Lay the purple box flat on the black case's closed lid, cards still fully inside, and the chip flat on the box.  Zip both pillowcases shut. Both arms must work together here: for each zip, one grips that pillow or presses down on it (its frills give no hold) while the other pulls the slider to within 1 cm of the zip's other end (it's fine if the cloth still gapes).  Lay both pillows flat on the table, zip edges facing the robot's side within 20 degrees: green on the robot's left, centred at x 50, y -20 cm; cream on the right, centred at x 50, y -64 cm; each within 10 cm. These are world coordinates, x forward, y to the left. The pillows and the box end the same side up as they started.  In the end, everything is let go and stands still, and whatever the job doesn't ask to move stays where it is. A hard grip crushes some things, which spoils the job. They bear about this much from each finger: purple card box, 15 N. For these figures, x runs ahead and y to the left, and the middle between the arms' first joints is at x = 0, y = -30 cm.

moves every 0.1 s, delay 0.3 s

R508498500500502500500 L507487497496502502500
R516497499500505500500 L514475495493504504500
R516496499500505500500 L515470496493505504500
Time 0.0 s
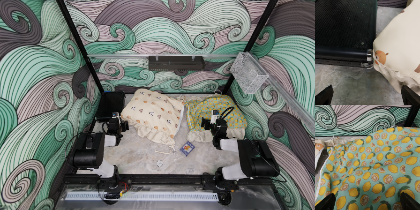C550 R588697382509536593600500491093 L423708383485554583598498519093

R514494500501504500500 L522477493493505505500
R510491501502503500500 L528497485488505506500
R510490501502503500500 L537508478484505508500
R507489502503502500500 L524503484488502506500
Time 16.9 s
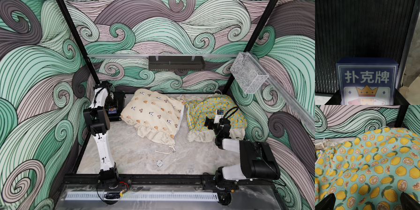C550 R594695381515536592599500484093 L407700408494599514598503520059

L500509507
L502509506
L502510504
L503512503
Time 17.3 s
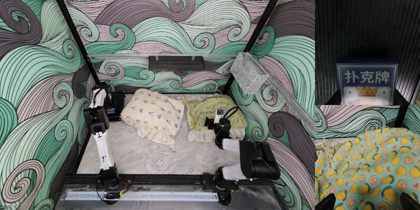C550 R594695381515536592599500484093 L402704411494599515597503523059

L503511502
L503510502
L503509502500500498514
L503508501500500498506
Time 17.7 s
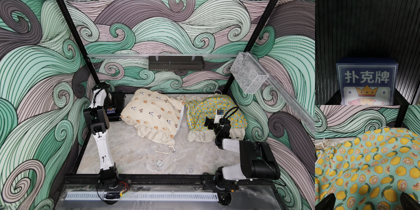C550 R594695381515536592599500484093 L402705412494598516597503523059

L503507501500500497510
L503507499499499497505
L503506499499500498505
L503505498
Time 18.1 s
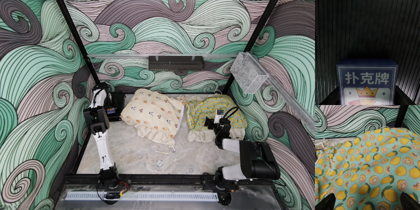C550 R594695381515536592599500484093 L402705413494598517597502523068

L502482498
L502459498
L502460499
L502476496
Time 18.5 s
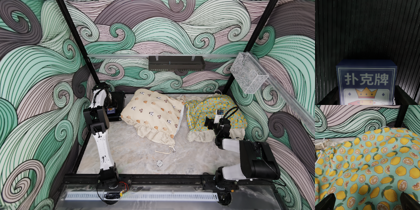C550 R594695381515536592599500484093 L402705413494598517597502523072

L505503486492500497500
L504511487492500497500
L503508494495500498500
L502505497497500498500
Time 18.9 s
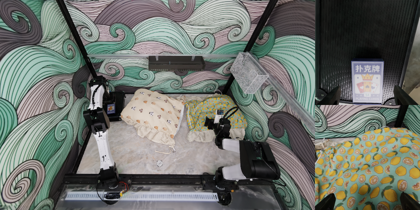C550 R594695381515536592599500484093 L401692415493597522597502523073

L502503499
L501502500
hold
hold
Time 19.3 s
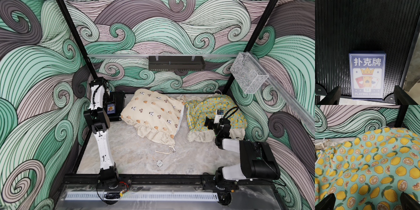C550 R594695381515536592599500484093 L402694413494598517597502523073

hold
hold
hold
hold
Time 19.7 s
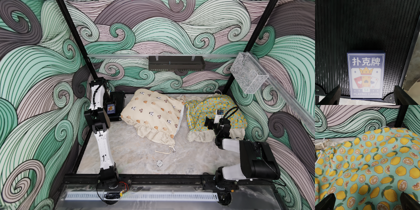C550 R594695381515536592599500484093 L402695412495599515597501523073

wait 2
L510499490
L521497479
L530493469
L525477482507501502500
L525473486510500502500
L523478484509500502500
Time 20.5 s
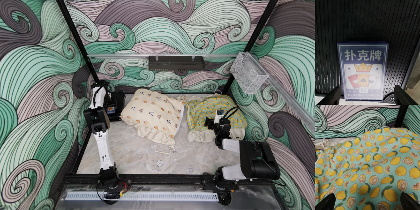C550 R594695381515536592599500484093 L405700407497600509597501524073

L527484474506499502500
L522483481506500502500
L524483482507500502500
L523485479507499502500
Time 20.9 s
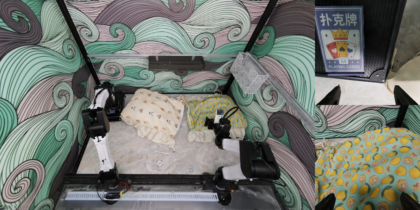C550 R594695381515536592599500484093 L414696398497599511597501522073

L527488471505499502500
L521487478505499502500
L521489479505499502500
L521494476505498502500
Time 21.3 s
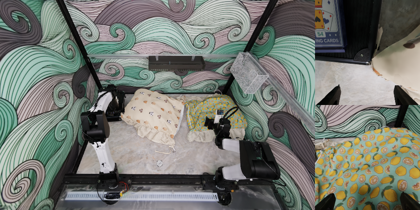C550 R594695381515536592599500484093 L423695390498599512598500521073

L524499469504499503500
L520496476504499502500
L519495479505499502500
L520497478506498502500
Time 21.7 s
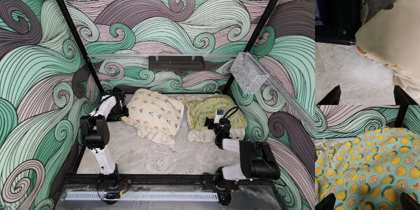C550 R594695381515536592599500484093 L432695382498599512598500521073

L523501470504498503500
L519498476504498502500
L519498478505498502500
L519500476505497502500
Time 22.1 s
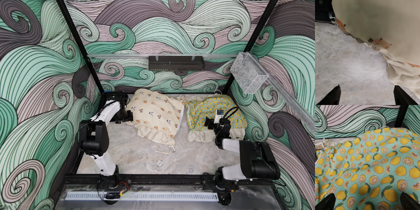C550 R594695381515536592599500484093 L440696373498599512598500520073

L523503470504498503500
L519500476504498502500
L517500478505497502500
L517501476505497502500
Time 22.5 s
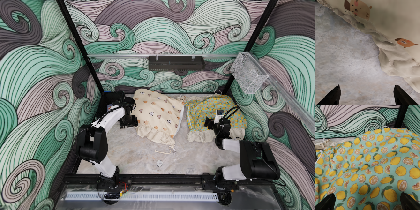C550 R594695381515536592599500484093 L448698365497599512598500519073

L521503470505497502500
L517501476504498501500
L516502477504497501500
L517503476504496501500
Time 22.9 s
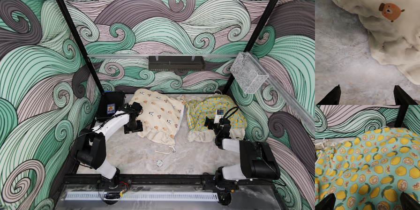C550 R594695381515536592599500484093 L456700356497599513598501518073

L521505470504496502500
L517503476504497501500
L515503478505496501500
L516503477505496501500
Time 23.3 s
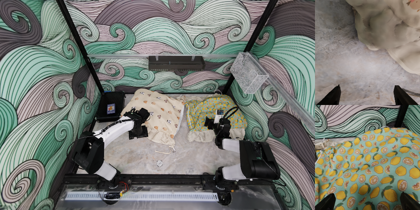C550 R594695381515536592599500484093 L465702348496599513599501517073

L520505472505496502500
L515503477504497501500
L513504479504496501500
L514506477503495502500
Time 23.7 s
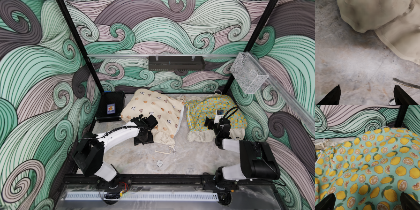C550 R594695381515536592599500484093 L473704339496599514599501516073

L519508473503496502500
L515508477503497502500
L514508480503496502500
L515506482504496501500
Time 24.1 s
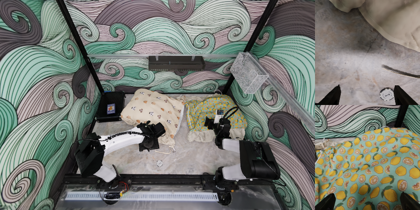C550 R594695381515536592599500484093 L481705330497599515599500516073

L516506482504496502500
L517503484504497501500
L513500491505497500500
L509499494505497500500
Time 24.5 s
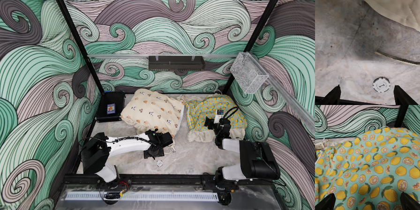C550 R594695381515536592599500484093 L487708321495599514599503516073

L506499496505497500500
L505499497504498500500
L504498498504499500500
L504498498504499500500
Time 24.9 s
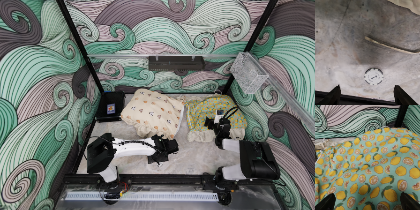C550 R594695381515536592599500484093 L493710316495599514599503517073

L504498498504499501500
L504499498504500501500
L502499499504500501500
L499498501504500501500
